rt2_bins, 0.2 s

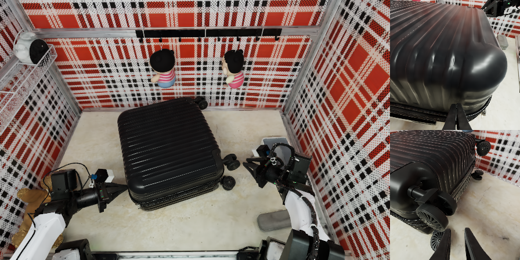R 300 -262 179, 66 66 -35, 71 -70 1, 20. L 213 184 164, 42 -84 -34, -89 -46 5, 0. Camera -122 -67 885, 64 0 -77, -1 -100 -1

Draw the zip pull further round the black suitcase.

0 128 128 128 128 128 128 200 126 121 129 129 124 120 255
